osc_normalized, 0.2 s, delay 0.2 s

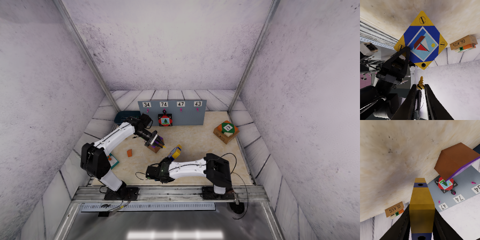R 174 5 126, 75 -3 -66, 48 72 51, 30. L 227 51 229, -29 -77 -56, 89 -44 14, 14. Camera -142 -67 893, 66 0 -75, 0 -100 0

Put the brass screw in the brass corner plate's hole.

[-0.004, -0.003, -0.005, -0.006, 0.005, 0.009, 1.00, 0.000, -0.006, 0.003, -0.002, 0.005, -0.004, 1.00]
